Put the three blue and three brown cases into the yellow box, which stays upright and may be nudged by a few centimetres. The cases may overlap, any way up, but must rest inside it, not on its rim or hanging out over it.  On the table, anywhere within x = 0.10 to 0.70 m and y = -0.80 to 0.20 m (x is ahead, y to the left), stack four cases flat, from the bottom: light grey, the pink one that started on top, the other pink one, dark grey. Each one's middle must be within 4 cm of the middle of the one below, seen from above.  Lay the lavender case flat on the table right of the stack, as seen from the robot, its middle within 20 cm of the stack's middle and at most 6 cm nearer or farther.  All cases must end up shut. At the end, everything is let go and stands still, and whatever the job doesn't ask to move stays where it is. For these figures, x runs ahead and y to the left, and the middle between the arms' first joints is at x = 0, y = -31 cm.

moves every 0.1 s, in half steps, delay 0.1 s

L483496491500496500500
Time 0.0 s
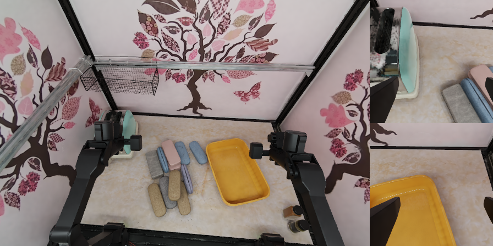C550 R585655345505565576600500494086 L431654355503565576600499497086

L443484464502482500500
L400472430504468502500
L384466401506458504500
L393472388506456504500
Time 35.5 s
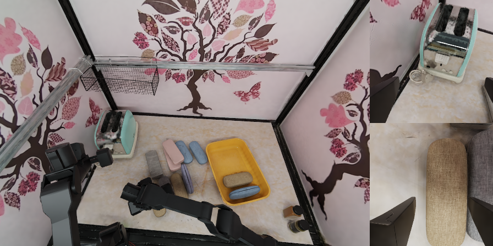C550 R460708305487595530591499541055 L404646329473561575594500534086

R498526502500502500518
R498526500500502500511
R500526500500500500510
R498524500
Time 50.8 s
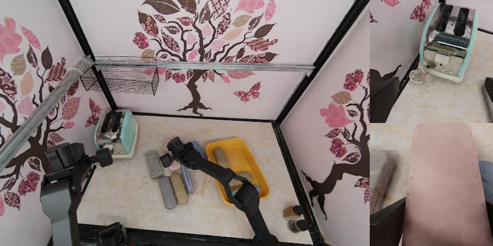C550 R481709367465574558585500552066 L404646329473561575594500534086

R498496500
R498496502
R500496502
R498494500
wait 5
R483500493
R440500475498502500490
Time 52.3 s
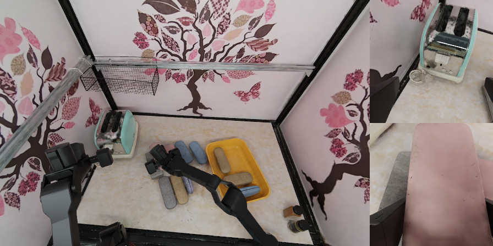C550 R457710354466574558586500551066 L404646329473561575594500534086

R470502476
R496502498
R502502502
hold
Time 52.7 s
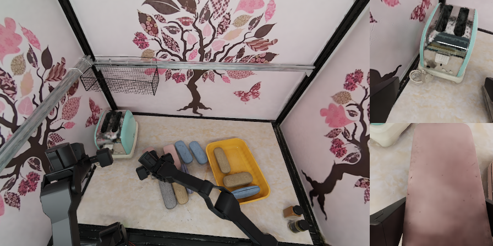C550 R454710352467574559587500549066 L404646329473561575594500534086

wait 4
R500510500
R500522500
R500522500
R500520500
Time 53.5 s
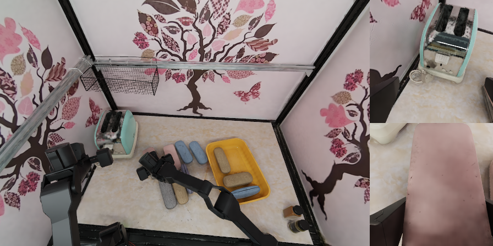C550 R454713351467574559587499550066 L404646329473561575594500534086

R500508502500500500518
R500506500500500500518
R500504498500500500515
hold
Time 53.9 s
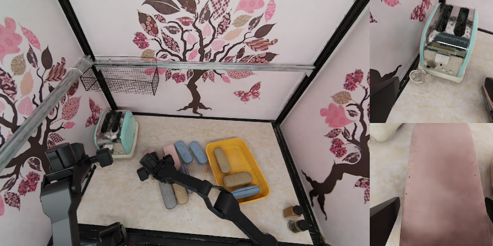C550 R454714352467574559587500549084 L404646329473561575594500534086

hold
hold
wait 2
R500488500
R500478500
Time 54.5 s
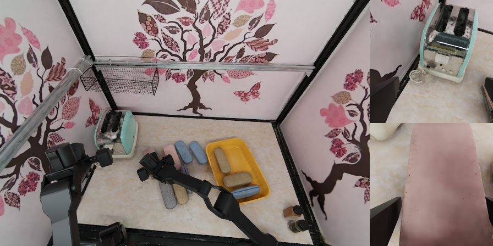C550 R454713352467574559587499549083 L404646329473561575594500534086

R500468500
R500468500
R500470500
R500470500
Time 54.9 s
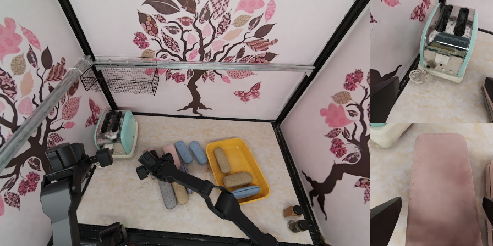C550 R454707352467574559587499549083 L404646329473561575594500534086

R500468500
R502468500
R500468500500500500493
R500470500500500500493
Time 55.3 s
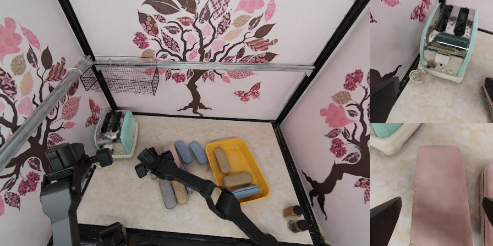C550 R454701352467574559587499549079 L404646329473561575594500534086

R500480500
R500494500
hold
hold
